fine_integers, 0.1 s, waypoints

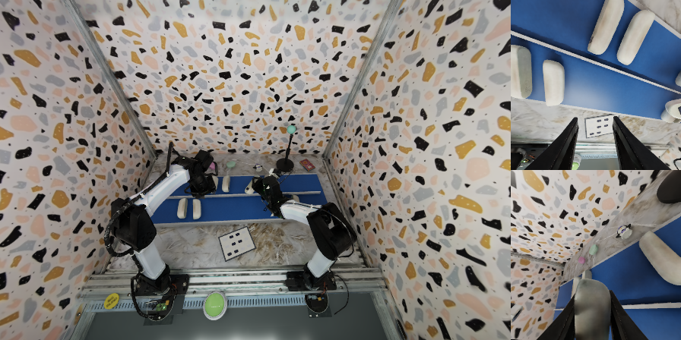R 418 -86 150, 86 36 -37, -6 -65 -76, 36. L 331 143 163, 13 -14 -98, 36 -92 17, 45. Camera -139 -40 873, 66 -4 -75, -3 -100 3
41849,-8590,15039,-20623,5886,-11321,3551,33140,14297,16277,29252,5589,1474,4498

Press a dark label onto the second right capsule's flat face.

41670,-14587,10039,-25251,2674,-8718,1930,33319,20295,13277,31113,3281,4047,5868
